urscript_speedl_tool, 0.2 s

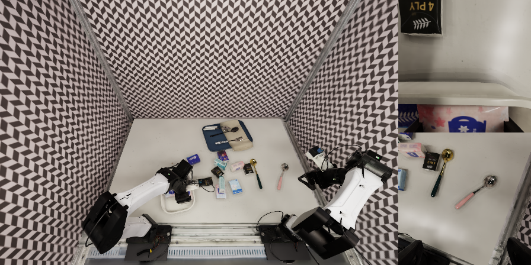R 463 652 298, -20 88 44, 92 2 38, 89. L -70 832 287, 25 97 8, 21 2 -98, 64. Camera 885, -1 77 63, 100 1 0

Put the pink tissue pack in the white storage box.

speedl(in_tool([0.000, 0.000, 0.000, 0.00, 0.00, 0.00]), a=5) # right
rq_move(0) # right
speedl(in_tool([-0.004, -0.003, 0.002, -0.02, 0.01, 0.00]), a=5) # left
rq_move(104) # left
